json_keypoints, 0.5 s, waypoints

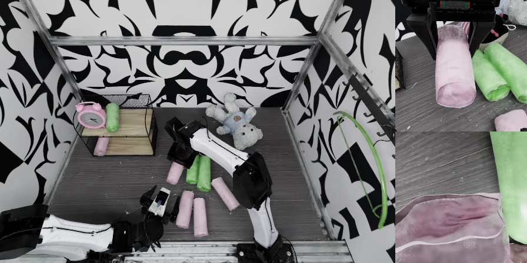R 319 18 119, 8 23 -97, -34 -91 -24, 45. L 178 57 136, 92 -32 -22, -36 -91 -21, 86. Camera -127 -44 899, 62 -2 -79, -1 -100 2
{"right": {"points": [309.1, -9.6, 235.7, 329.8, 47.4, 127.1, 307.8, -12.1, 111.4]}, "left": {"points": [67.4, 95.3, 161.7, 159.1, 9.1, 124.6, 197.3, 105.5, 146.5]}}

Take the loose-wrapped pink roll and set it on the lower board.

{"right": {"points": [308.9, -10.1, 235.2, 321.5, 27.4, 121.4, 314.5, 8.6, 116.3]}, "left": {"points": [67.9, 100.3, 152.6, 160.8, 18.0, 109.6, 197.7, 113.9, 138.1]}}
